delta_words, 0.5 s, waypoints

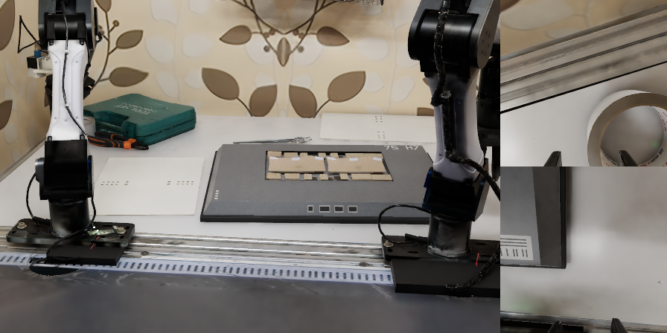R 401 437 1078, 1 100 -1, 100 -1 3, 29. L -435 453 1504, -40 90 15, 38 2 92, 36. Camera 534, 0 37 93, 100 0 0

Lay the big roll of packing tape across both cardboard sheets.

R right 0 open 1 L left 2 down 15 away 5 tipaway 0 open 1
